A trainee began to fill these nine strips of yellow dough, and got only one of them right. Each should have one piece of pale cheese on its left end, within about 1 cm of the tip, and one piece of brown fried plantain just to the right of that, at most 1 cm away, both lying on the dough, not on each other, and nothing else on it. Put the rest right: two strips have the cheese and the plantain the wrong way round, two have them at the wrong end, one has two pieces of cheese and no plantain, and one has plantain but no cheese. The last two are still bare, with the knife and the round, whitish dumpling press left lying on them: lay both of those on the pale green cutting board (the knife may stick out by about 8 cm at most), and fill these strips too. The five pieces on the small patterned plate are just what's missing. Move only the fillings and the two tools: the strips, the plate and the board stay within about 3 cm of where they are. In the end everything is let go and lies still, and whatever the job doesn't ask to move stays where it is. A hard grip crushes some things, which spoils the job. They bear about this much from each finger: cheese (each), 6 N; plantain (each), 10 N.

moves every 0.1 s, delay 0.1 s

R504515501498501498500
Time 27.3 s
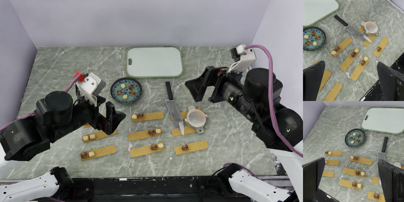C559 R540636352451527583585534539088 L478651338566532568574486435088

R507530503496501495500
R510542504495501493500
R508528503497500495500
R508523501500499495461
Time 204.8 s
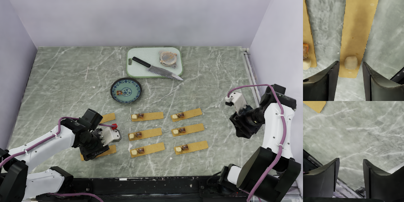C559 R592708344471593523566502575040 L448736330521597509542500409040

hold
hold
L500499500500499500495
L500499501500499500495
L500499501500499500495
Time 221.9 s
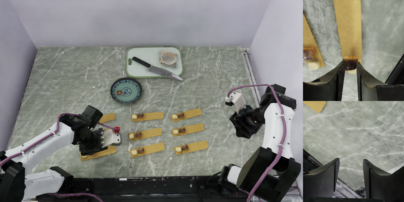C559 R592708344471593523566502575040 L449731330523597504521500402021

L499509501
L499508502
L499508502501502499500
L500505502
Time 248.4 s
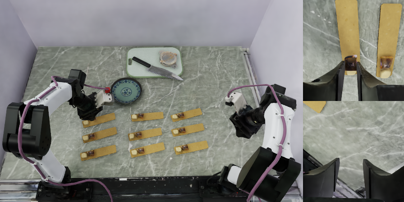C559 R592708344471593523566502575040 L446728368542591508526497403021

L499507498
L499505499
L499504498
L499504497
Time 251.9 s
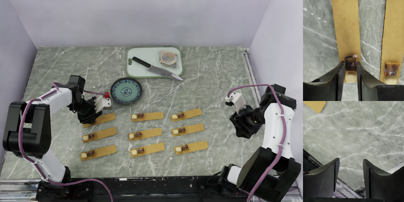C559 R592708344471593523566502575040 L445735367543590510525499403021

hold
hold
L500500500500500500519
L500500500500500500519
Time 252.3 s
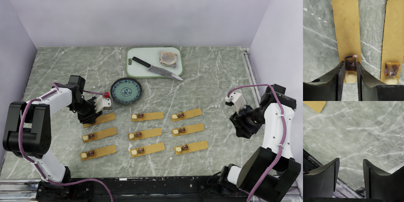C559 R592708344471593523566502575040 L445735367543590510525499403023

L500500500500500500515
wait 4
L500494500
L500489500
L500478500
L500467501
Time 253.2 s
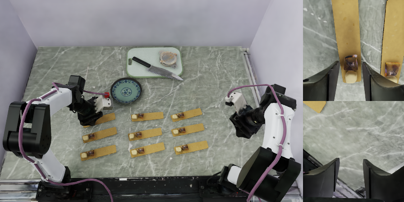C559 R592708344471593523566502575040 L445735366542590509525498403040

L500449503
L499434504
L493427495
L486428484
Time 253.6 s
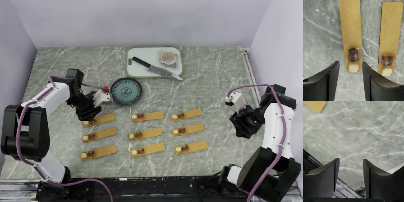C559 R592708344471593523566502575040 L445721369543590512526501403040

L476448470
L471466462
L471480461497502500500
L481488469498504500500
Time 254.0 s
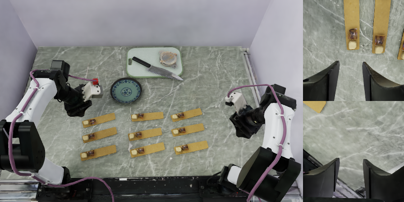C559 R592708344471593523566502575040 L437709364542590514529501404040

L486495472498505500500
L490499475498505500500
L489500477499504500500
L490498480500503500500
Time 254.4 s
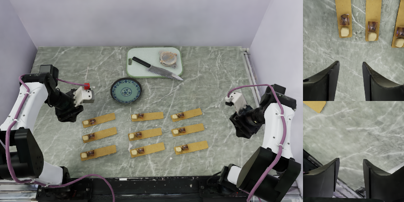C559 R592708344471593523566502575040 L431709357542590512528499404040

L492497483500503499500
L494497485500503499500
L495497486500503499500
L496497486500503500500
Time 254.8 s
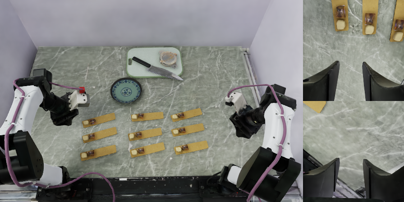C559 R592708344471593523566502575040 L428709355542590512528499404040

L496496486
L497496487
L498496488
L500497490
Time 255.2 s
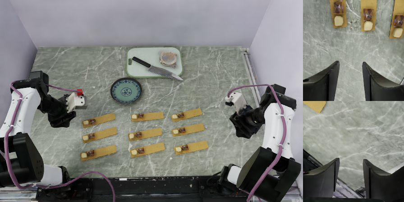C559 R592708344471593523566502575040 L426710353542590512527500404040

L502496491
L502496491
L502496492
L502496492
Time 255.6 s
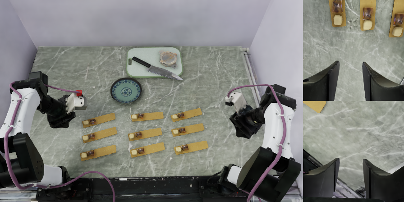C559 R592708344471593523566502575040 L426710353542590512527500404040

L502496493
L501497495
L501499497
hold
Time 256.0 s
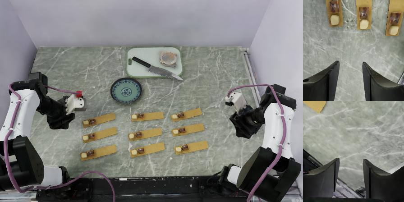C559 R592708344471593523566502575040 L426709351542590511526500403040

hold
hold
hold
hold
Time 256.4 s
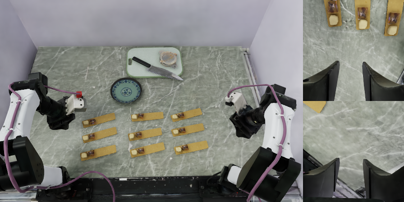C559 R592708344471593523566502575040 L426709350543590511525499403040

hold
hold
hold
hold
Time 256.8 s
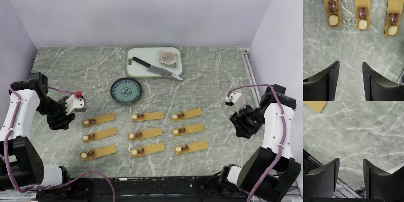C559 R592708344471593523566502575040 L426709350543590511525499403040

hold
hold
hold
hold
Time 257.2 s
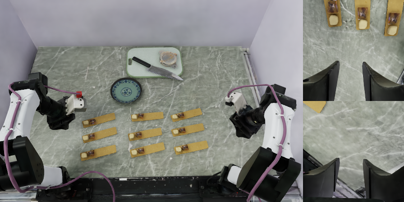C559 R592708344471593523566502575040 L426709350543590511525499403040

done
